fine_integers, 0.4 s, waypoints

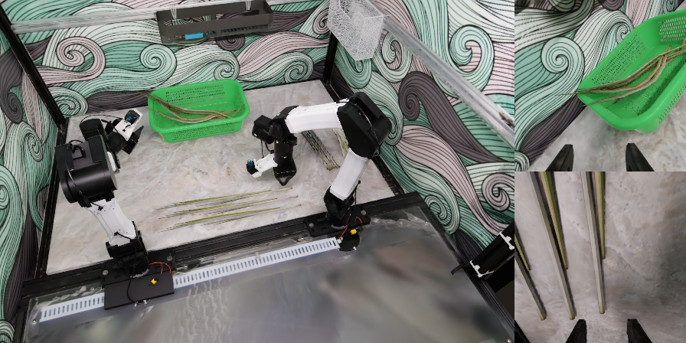R 174 -176 55, -2 -3 -100, 99 -10 -1, 32. L 415 258 181, 84 -51 -18, -52 -66 -54, 41. Camera -509 94 929, 63 -17 -75, -26 -97 0
17439,-17569,5507,23204,21002,-501,3199,41505,25811,18149,-20283,12820,-19935,4079

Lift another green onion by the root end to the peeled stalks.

17335,-17138,4635,22405,21808,-317,3240,41110,25469,19110,-20008,13080,-20220,4182
